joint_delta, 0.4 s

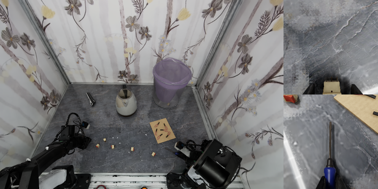R joints -46 79 21 -47 -38 -114, 141 -300 14, 29 58 -76, 89 -46 -1, 14. L joints 6 63 15 -10 13 19, 233 284 18, 51 -18 -84, -33 -94 0, 44. Camera -114 -52 864, 65 -2 -76, 0 -100 2

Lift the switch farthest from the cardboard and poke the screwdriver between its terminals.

R500500500500500500486 L499503500510499494499
